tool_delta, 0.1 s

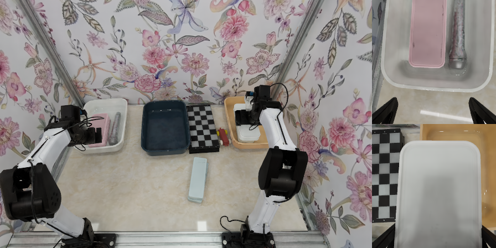R 286 695 608, -1 85 52, 100 -1 4, 88. L -431 736 527, -8 88 47, 99 0 17, 92. Camera 888, 1 77 64, 100 -1 0

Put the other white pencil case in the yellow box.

R521518529500495502459 L500500500500500500501
